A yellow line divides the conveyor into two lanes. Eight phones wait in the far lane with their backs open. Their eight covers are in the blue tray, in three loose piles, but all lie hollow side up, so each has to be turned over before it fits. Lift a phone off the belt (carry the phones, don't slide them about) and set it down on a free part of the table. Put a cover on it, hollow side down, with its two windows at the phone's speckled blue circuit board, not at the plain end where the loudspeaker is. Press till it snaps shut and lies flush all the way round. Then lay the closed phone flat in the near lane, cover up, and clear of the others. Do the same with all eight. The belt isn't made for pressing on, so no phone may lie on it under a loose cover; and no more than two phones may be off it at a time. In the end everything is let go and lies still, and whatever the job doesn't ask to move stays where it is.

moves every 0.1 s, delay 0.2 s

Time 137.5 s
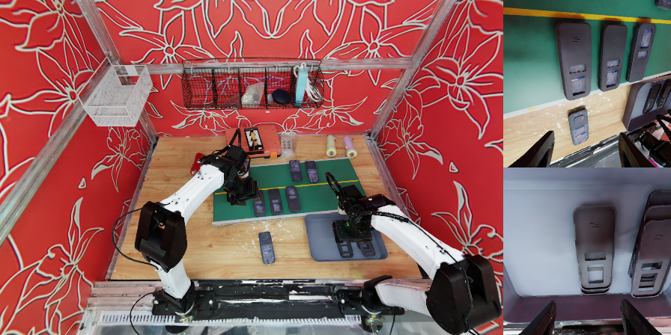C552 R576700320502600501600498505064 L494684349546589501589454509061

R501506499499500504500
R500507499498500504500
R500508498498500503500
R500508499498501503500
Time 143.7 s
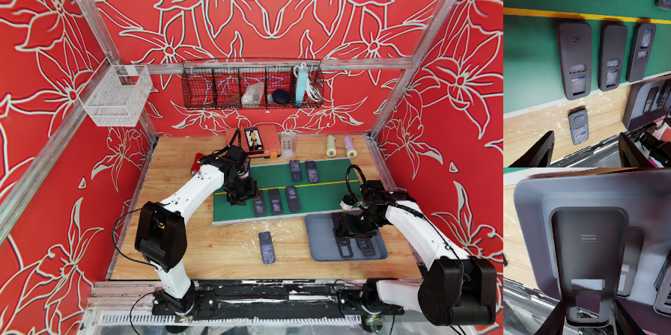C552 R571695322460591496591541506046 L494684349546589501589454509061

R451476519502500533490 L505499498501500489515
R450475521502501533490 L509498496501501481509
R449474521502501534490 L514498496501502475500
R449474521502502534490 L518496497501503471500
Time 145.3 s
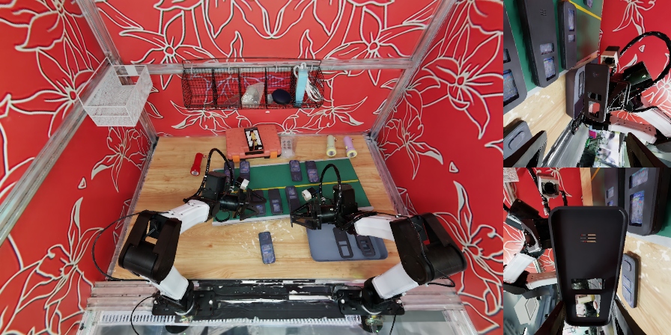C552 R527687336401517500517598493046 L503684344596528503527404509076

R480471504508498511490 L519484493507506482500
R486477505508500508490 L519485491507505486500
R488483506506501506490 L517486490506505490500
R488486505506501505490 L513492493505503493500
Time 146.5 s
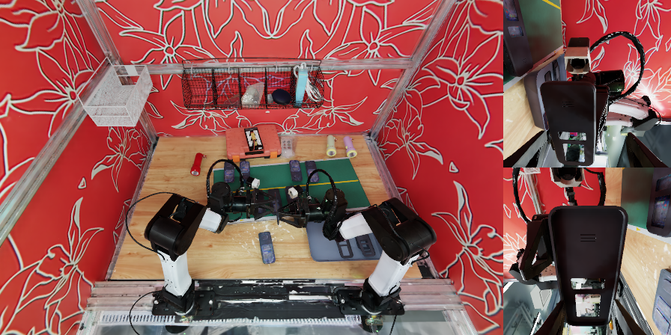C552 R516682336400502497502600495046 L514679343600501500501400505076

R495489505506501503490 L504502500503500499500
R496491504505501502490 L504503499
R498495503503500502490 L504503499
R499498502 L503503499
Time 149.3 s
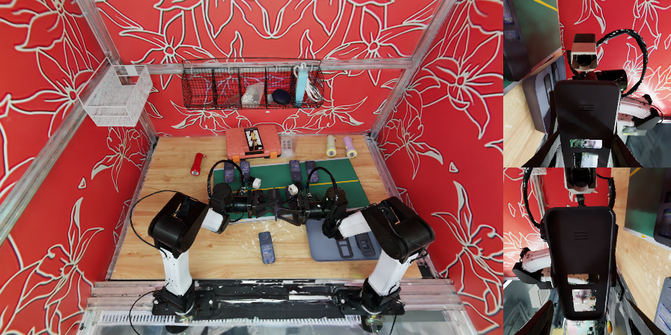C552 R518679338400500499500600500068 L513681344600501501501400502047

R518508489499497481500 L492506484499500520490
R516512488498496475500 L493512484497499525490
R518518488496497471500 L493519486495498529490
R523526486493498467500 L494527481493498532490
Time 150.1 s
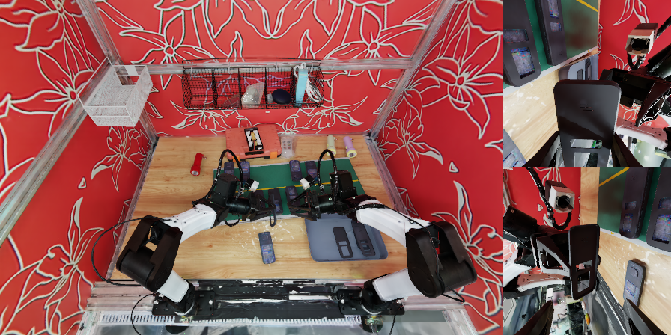C552 R528678339407537499537593507068 L511684338591541503541409504047

R534521478495499466500 L486518479496496532490
R533518481496499466500 L486517479496496532490
R532514483497499467500 L485516479496496531490
R532512485498499468500 L483515480497496531490
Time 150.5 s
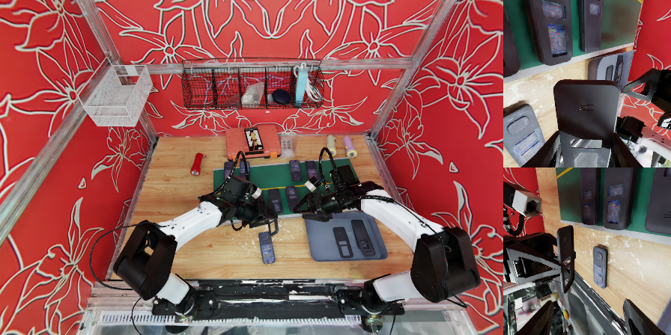C552 R536682335423564498564576507068 L511689332576565503565424507047

R531511485498499468500 L482516480496495532490
R532510485498499468500 L481518481495494533490
R532508487499500468500 L481520481494493533490
R531507488499500470500 L479521481494493534490
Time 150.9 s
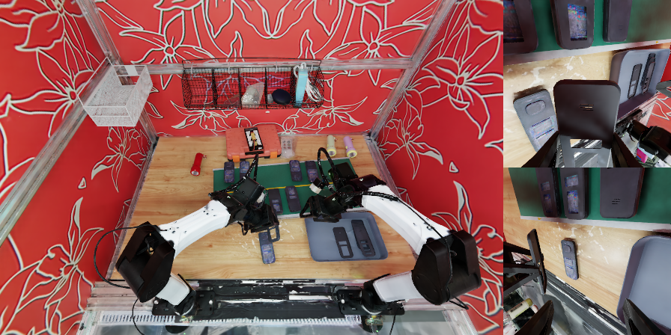C552 R544685333446584498583554509068 L511691328556583504582444507047

R529507488499501472500 L477520481494492534490
R527506490498501475500 L477516483495492534490
R524505491498502478500 L476514484495492534490
R522504492498503481500 L475512486496493532490
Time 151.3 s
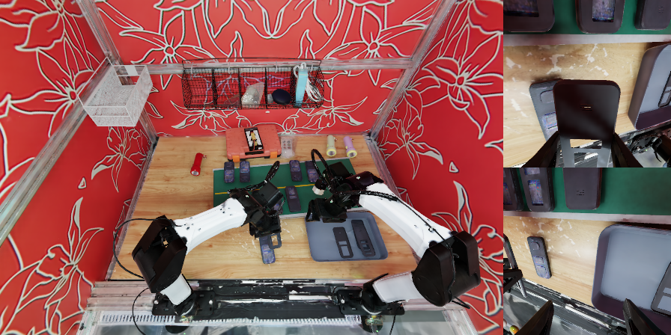C552 R550686331468595499594531513068 L512696323532595503594468510047

R519505493498503482500 L474511486496493529490
R518505493497503483500 L473512486496494522490
R516505494497503484500 L474513485497495516490
R516505494497503485500 L476512486497496512490
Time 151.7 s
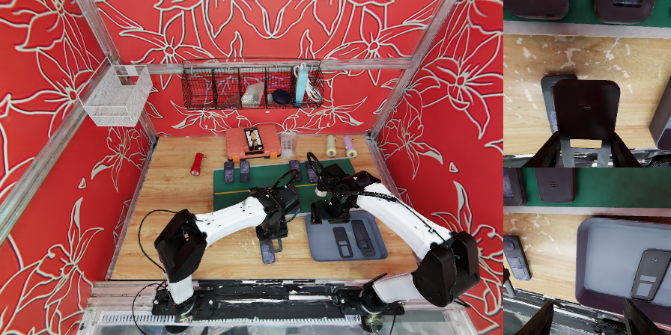C552 R554686330483598500598517513068 L511699321511599502599489513047

R516506493497502485500 L479514487497496510490
R513504494497502488500 L481514489497497508490
R510503495497502491500 L483514492498497507490
R508503496497503493500 L484514493498497507490
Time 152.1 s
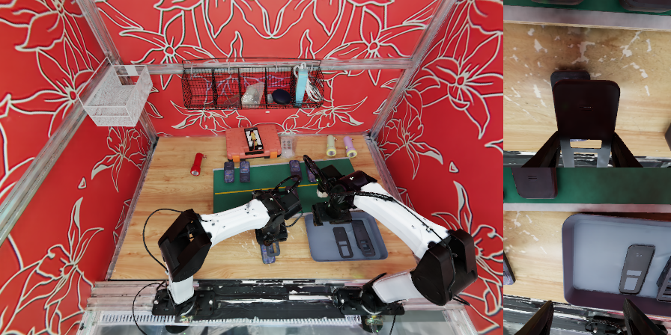C552 R557687330493600501599507513068 L509701320506600502599493515047

R506503496497503495500 L485513493498498507490
R505503495497503495500 L485514493497498507490
R504502496498502497500 L484515493497498507490
R503501497 L484513493497498507490
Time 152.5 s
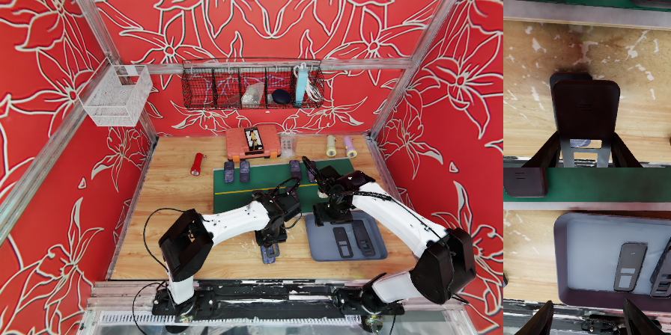C552 R558687329497600500599503512068 L509703320507600502599493515047

R502500498 L484509492497498507490
L484507493497498507490
L484506492497498507490
L483506492497498507490
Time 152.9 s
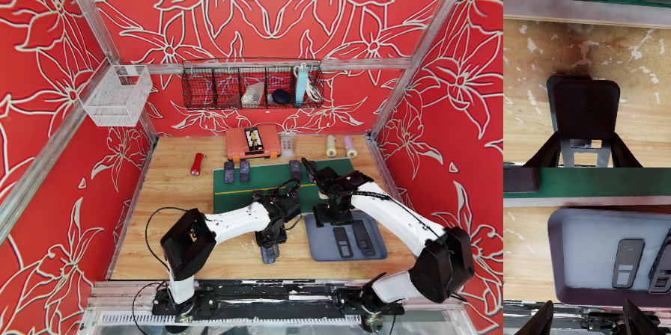C552 R559687329499600499599501511068 L510705320506600502599493515047

L483506492497498507490
L484505493497498506490
L488503495498498505490
L492501497499499503490
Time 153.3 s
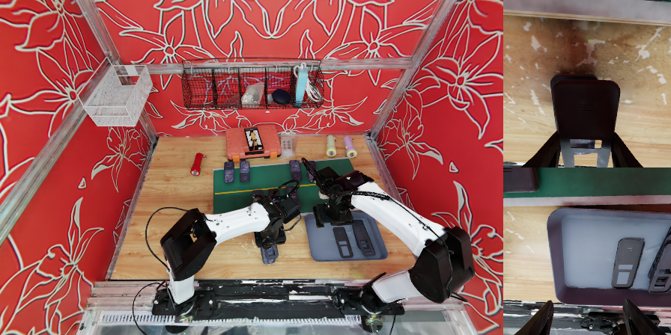C552 R559687328499600499599501511068 L507707318504600501599496516047

L495500498
L497499499
hold
L501498501
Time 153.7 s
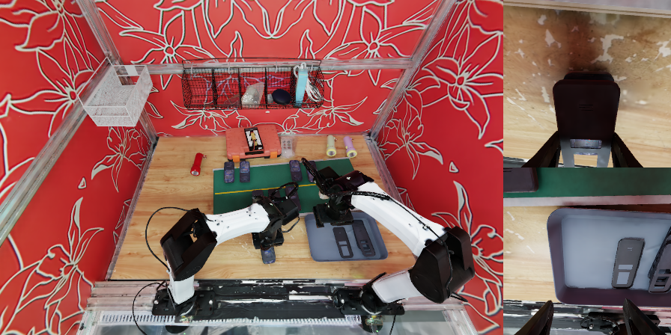C552 R559687328499600499599501511068 L505707317500600499599500517047

L502498501
L502498501
L502498501
L502498501
L502498501
L502498501
L502498501
L502498501
L502498501
L502498501
L501498501
L502498501
L504500501
L507502500501502499490
L506504501
L506506500
L504507501
L503509500
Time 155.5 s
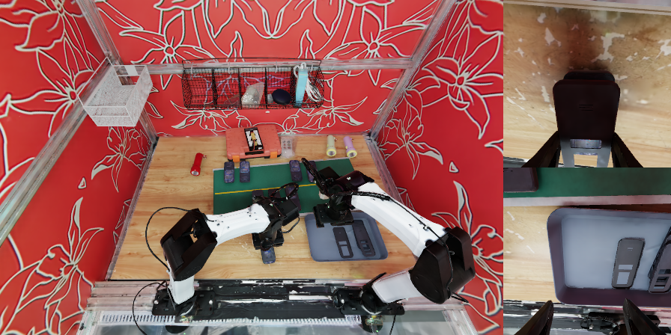C552 R559687328499600499599501511068 L506707317501600500599499517047

L501511499
L500514499
L499517498
L498520497498501503490
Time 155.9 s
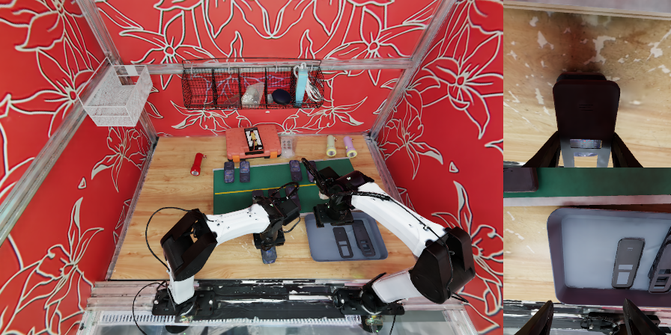C552 R559687328499600499599501511068 L507708318503600501599497517047

L498523497498501503490
L497525497498501503490
L495528496498501504490
L493529493497501505490
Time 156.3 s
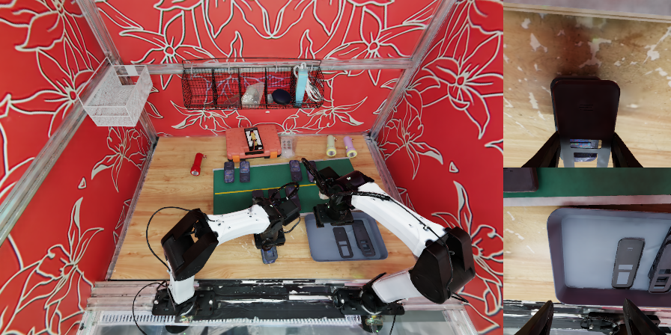C552 R559687328499600499599501511068 L509709319505600503598494516047

L493528492496501505490
L493528492496500505490
L492531492496500505490
L492532491495500506490
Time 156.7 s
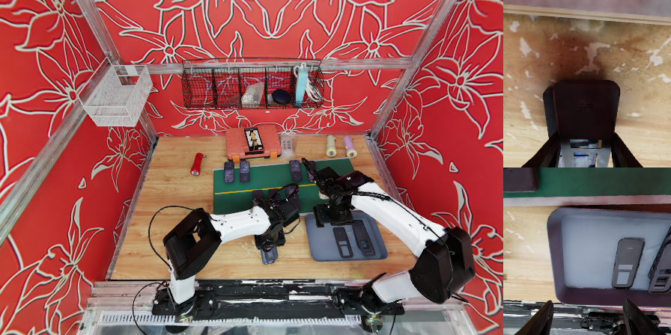C552 R559687328499600499599501511068 L508712320505600504599494516047

L492535491495500506490
L492537492495500506490
L492539492495500506490
L492542491495500506490
L492544491495500506490
L492546492495500506490
L492549491495500506490
L492551491495500506490
L492553492496500505490
L493555493496500505490
L493557492496500505490
L494558493496500505490
L494559493496500505490
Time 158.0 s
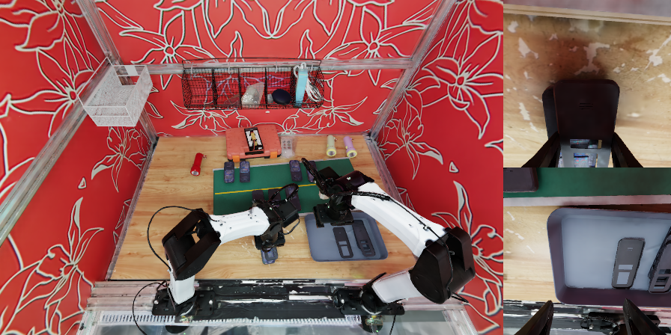C552 R559687328499600499599501511068 L508712320506600505599493516047

L494562493496500505490
L494564493496500505490
L494566493496500505490
L494566493496500505490
L500500500500500500490
hold
L498506498
L498507499
L499500499
L499494499
L497490497499500502490
L495487495498500504490
L494490494498500504490
L493493493498500505490
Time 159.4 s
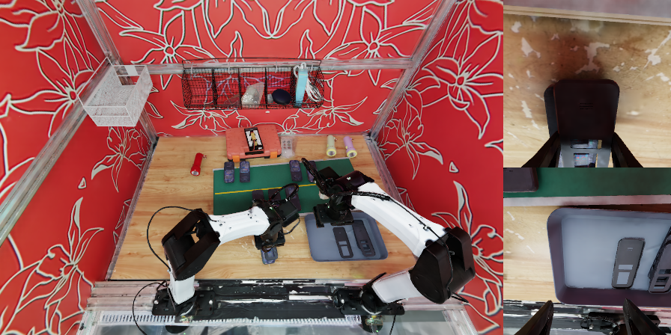C552 R559687328499600499599501511068 L508710319505600504599494516047

L492497492498500505490
L493499492499500505490
L493499492499500505490
L494500493498501504490
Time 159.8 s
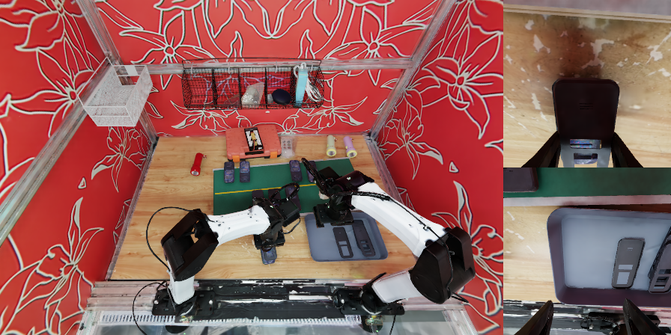C552 R559687328499600499599501511068 L507709319503600504599497516047

L494500493498501504490
L494501493497500504490
L494501493498500504490
L494501493498500503490
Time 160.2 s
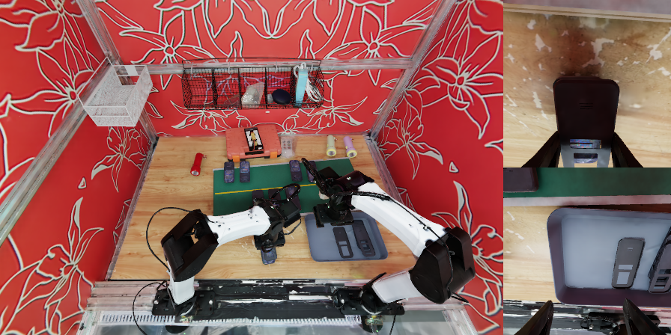C552 R559687328499600499599501511068 L507709318502600504599497516047

L496501495498500503490
L498501499
hold
L502501502
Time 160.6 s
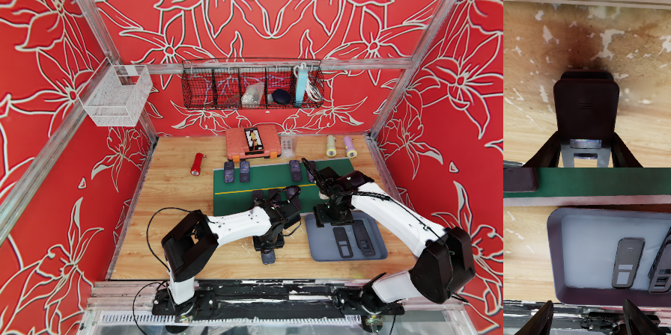C552 R559687328499600499599501511068 L505708316498600502599502516047

L502501502
L503501502
L502501502
L502501502
L501502501
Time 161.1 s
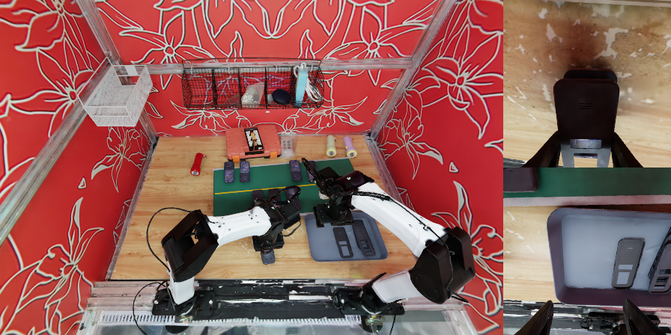C552 R559687328499600499599501511068 L505708316498600502599501516047

L501502501
L501502501
L501502501
hold
hold
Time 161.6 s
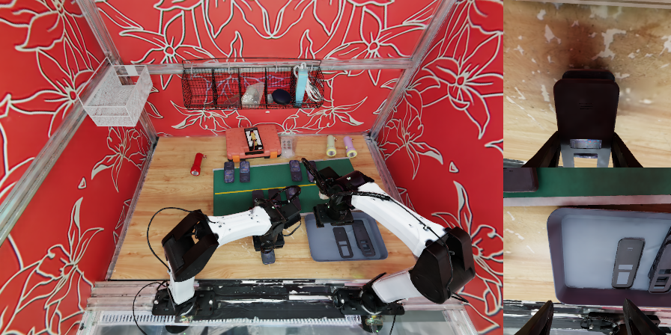C552 R559687328499600499599501511068 L506708316498600502599502516047

hold
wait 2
L501501500501501499490
L501502501501501498490
L500504500
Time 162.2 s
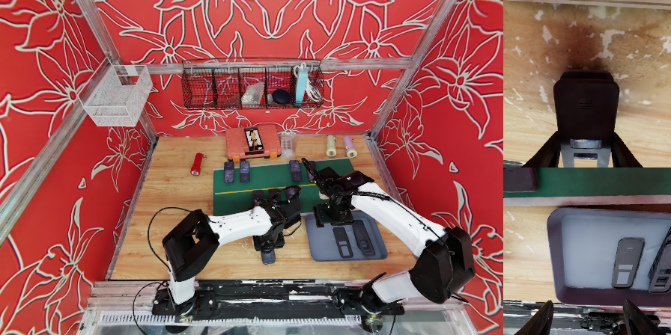C552 R559687328499600499599501511068 L506709317499600502599501516047

L498506499
L496508497
L497509498
L496511498
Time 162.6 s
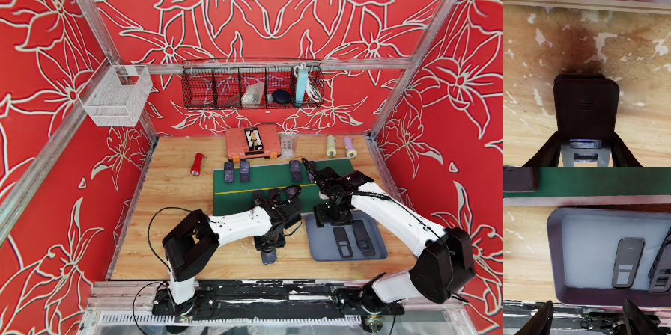C552 R559687328499600499599501511068 L507709317500600503599499516047

L496514497499500501490
L495516496499500502490
L495516496499500502490
L494517496498500503490
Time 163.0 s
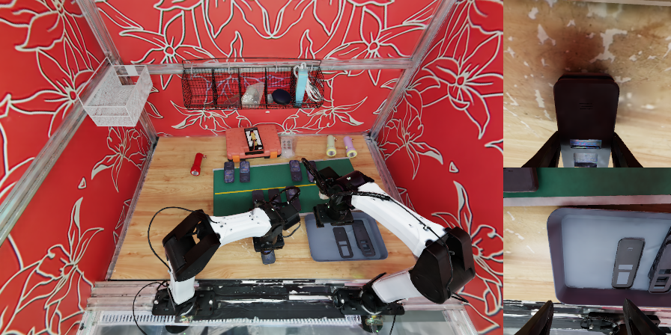C552 R559687328499600499599501511068 L506711317499600503599500516047

L492519495498500504490
L490522494497500505490
L489525493497500505490
L487528493496500506490
L487528492496500506490
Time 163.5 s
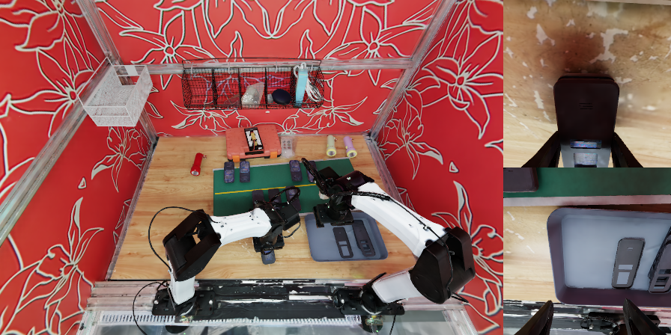C552 R559687328499600499599501511068 L506712317499600503599501516047

L485531491495500507490
L484534489495500508490
L482537488494500509490
L481540487494500510490
L479543487493500511490
L477546486493500511490
L476547485493500511490
L476549485492500512490
L475551484492500512490
L473555483491500513490
L472558482491500514490
L471561481490500515490
L469564480490500516490
L469564480490500516490
L500500500500500500490
hold
L498504499
L497507498
L497507498
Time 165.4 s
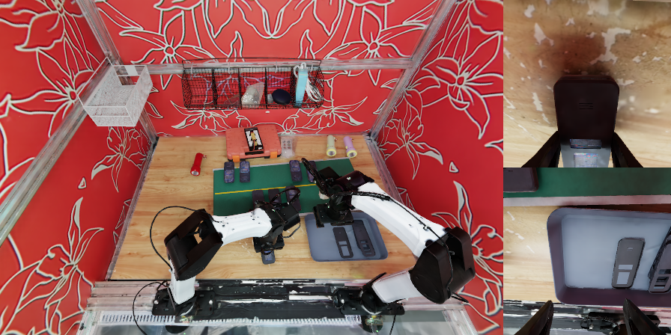C552 R559687328499600499599501511068 L506712317499600502599501516047

L497507498499500501522
L497507498499500501522
L497507498499500501520
L505508500
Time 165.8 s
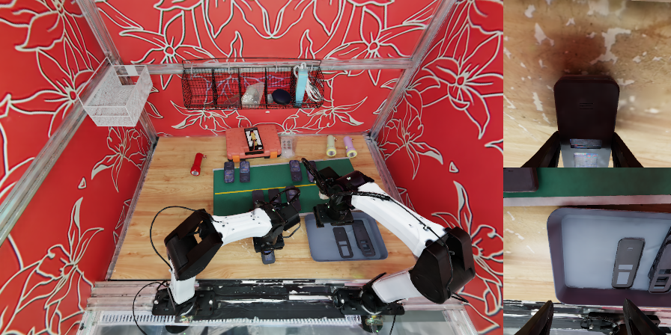C552 R559687328499600499599501511068 L504712316495600502599504516066

L505508500
L500506497
L497504496
L496502496
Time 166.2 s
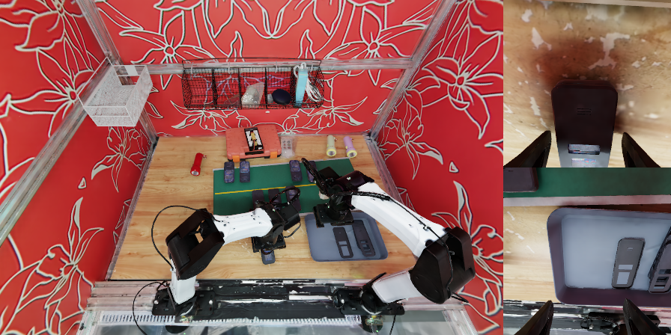C552 R559687328499600499599501511068 L506713318499600503599501516067

L497492497
L498482498
L499468499
L501454500
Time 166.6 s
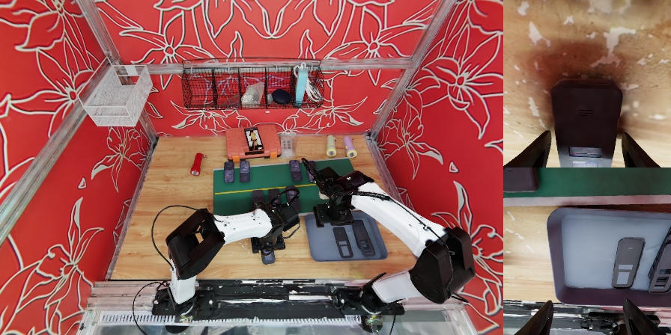C552 R559687328499600499599501511068 L505714317498600502599502516067

L501446506
L496443509
L489452519502501500500
L484462528503502502500
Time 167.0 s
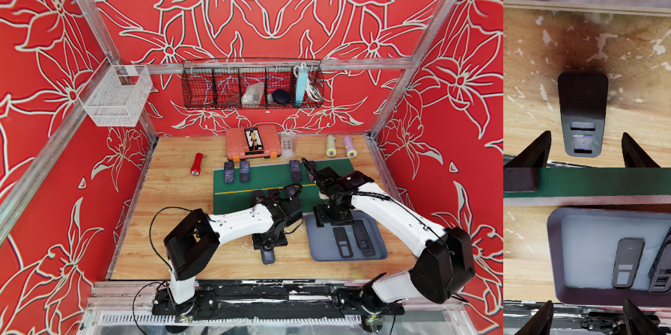C552 R559687328499600499599501511068 L508703318499600502599501516067

L480474537504502502500
L481481541505503502500
L482489544506504503500
L483494545506505503500
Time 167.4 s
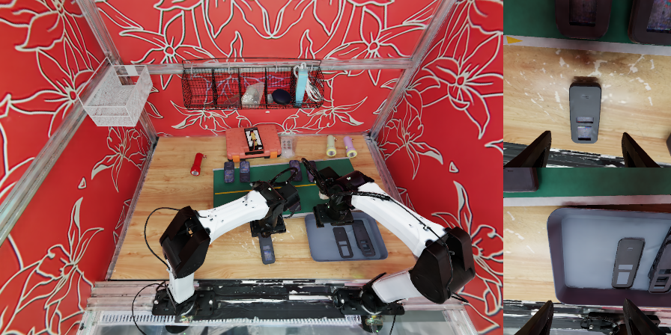C552 R559687328499600499599501511068 L504695328500600504599499517067

R492502498500500500496 L484497546506505504500
R483504497 L485497547506505503500
R471508494500499500500 L487495549507505502500
R463511493 L487494550508505502500
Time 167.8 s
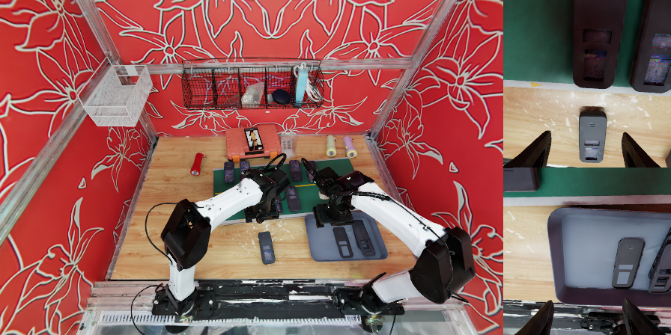C552 R557687328499600499599501512066 L499695341498600507599500515067

R459514493 L487494551508505501500
R458514495499503499500 L488494551508505501500
R456512497500503500500 L487495551508505501500
R455510498501504501500 L487495551508505502500
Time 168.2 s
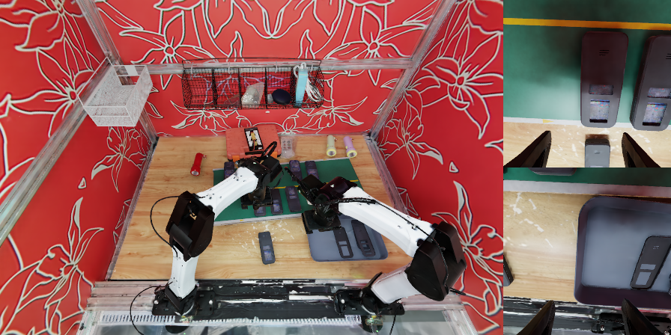C552 R546691323500600497599500516066 L495695354498599511599500513067

R454510498501504501500 L487495551508505502500
R454510497501504501500 L487494551508504502500
R454511496501503501500 L486495550508504502500
R455511495501503501500 L486495550508504502500
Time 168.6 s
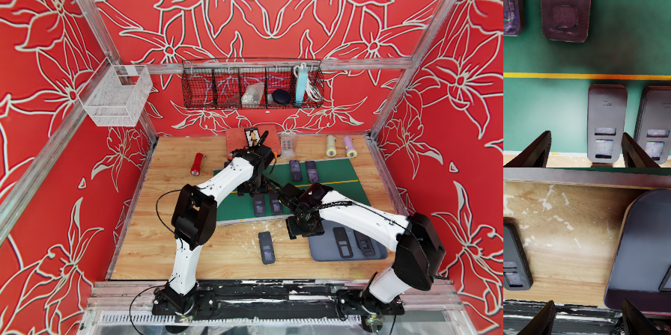C552 R533694321501600497599500517066 L492696368498599515599500511067

R459511496501503501500 L486496546508504502500
R462511497501503501500 L487497542508504502500
R468511498500503500500 L488498535507504502500
R472510498 L490498533507503502500
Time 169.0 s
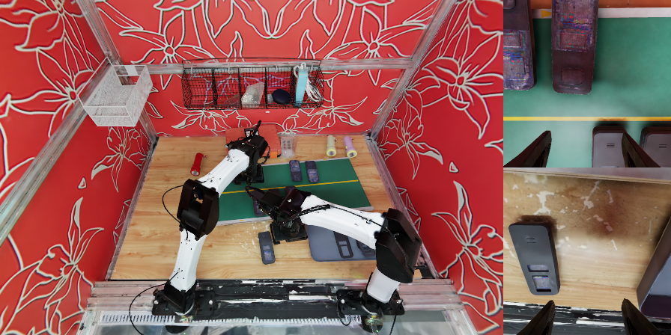C552 R522697318501600498598500518066 L489697380499598520600499509067

R476510499 L492498530507503502500
R479510499 L493499528507502502500
R482509499 L493499524507502502500
R484509499 L494499522507502501500
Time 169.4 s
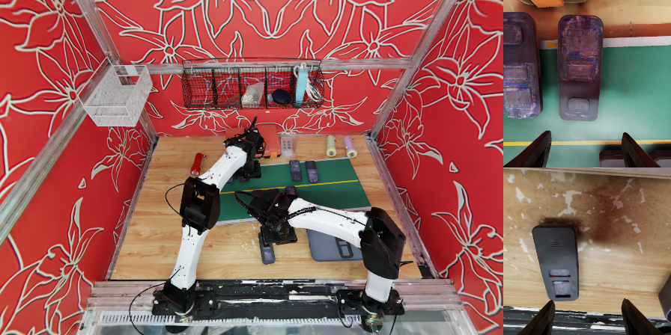C552 R514700317501600498599500517066 L486699388499597523600500506067

R486509499 L494498521507502501500
R486509500 L494498520507501501500
R486509500500500500500 L494500519507501501500
R486508500 L494501519507501501500
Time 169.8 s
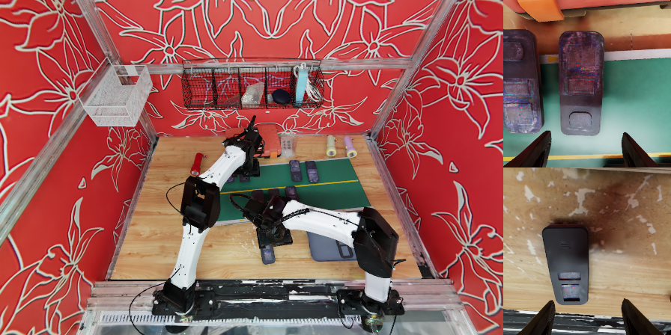C552 R512702316501600498599500516066 L486700391499597525600500505067

R486508499 L493502518506501502500
R487508499 L493503517505501502500
R489507500 L493503514504500502500
R492506501 L494501512504500502500
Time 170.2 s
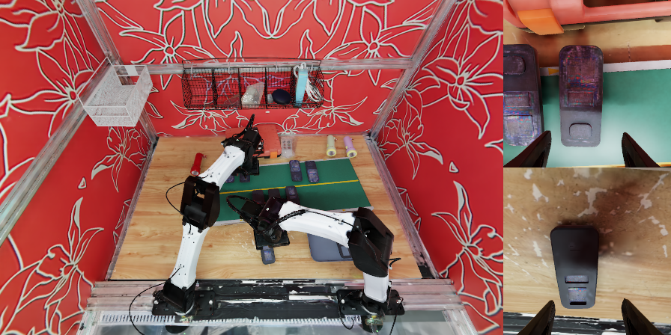C552 R509703316501600498598500517066 L485701394500596529600499503067

R493505501 L495497511504500502500
R493505501 L495496511504500502500
R494505501 L495496510504500501500
R494505501 L495496510504500501500
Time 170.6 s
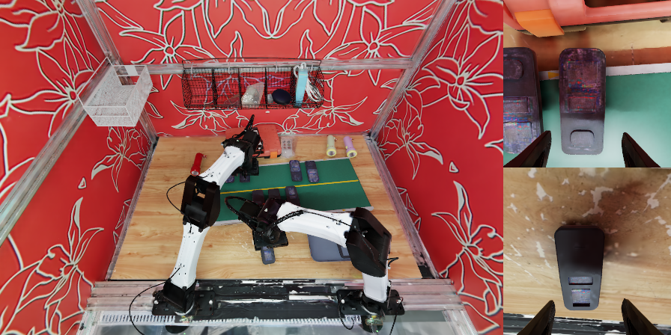C552 R509704316501600498599500517066 L485702395499596529600500503067

R495504500 L496496509504499501500
R497502500 L497496507503499501500
L499497504
L501498502
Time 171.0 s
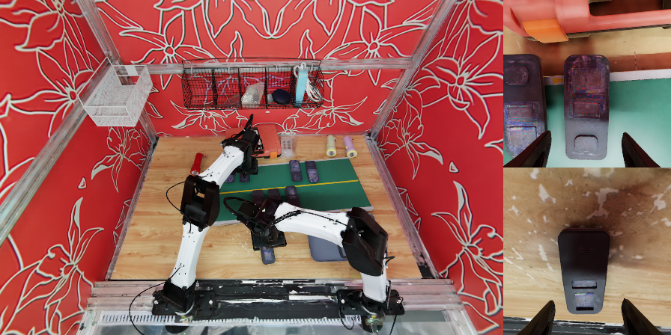C552 R507705316501600498599499517066 L484702396498595531600501503067

hold
hold
hold
hold
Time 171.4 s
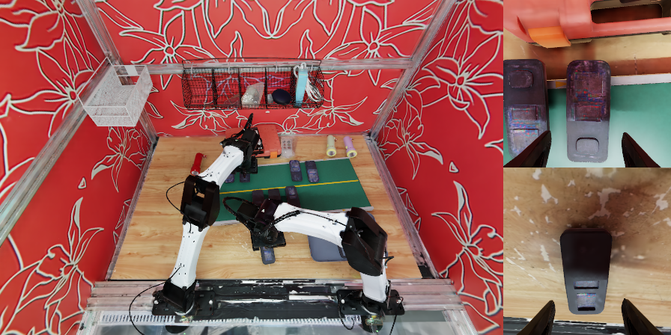C552 R507705316501600498599500516066 L483701397498595532600501504067

R500504501 L501503500
R500509502501500501500 L501507501500501499500
R500511503 L501510502
R501514502 L501513501500501499500
R503514502 L500517499
R504515501 L499519497
R505515501 L499517498499500499500
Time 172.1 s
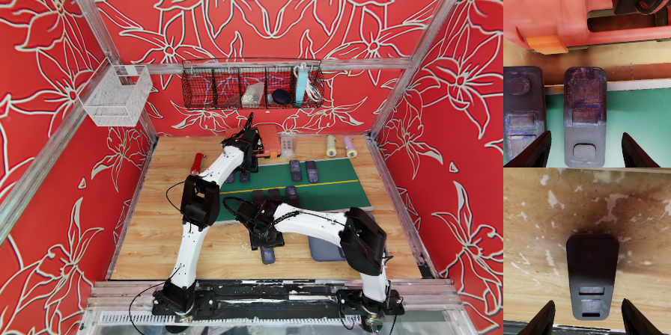C552 R505707317498600499599502516066 L484702399499594535600500503067

R506514501 L499517498
R506514502500500499500 L499514498
R505514502 L500508499
R505512501 L500506498
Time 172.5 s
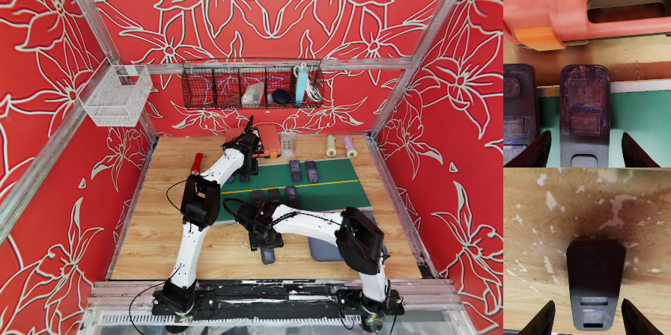C552 R505710317498600499599502516066 L484706399499594535600500503067

R505509500 L499507497
R506507500 L499507496
R507506499 L499507496
R508506499 L499507495
